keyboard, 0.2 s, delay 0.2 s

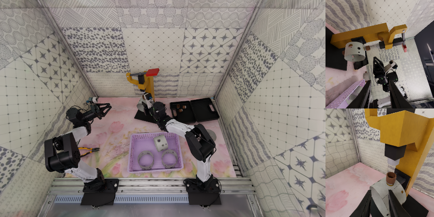R -118 645 579, -59 11 80, 80 -1 60, 29. L -345 615 517, 82 -7 56, 5 -98 -19, 32. Camera 895, 0 78 63, 100 -1 0

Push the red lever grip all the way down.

R> d30 r40 s7 i2 q8 j4 x29 L> x1
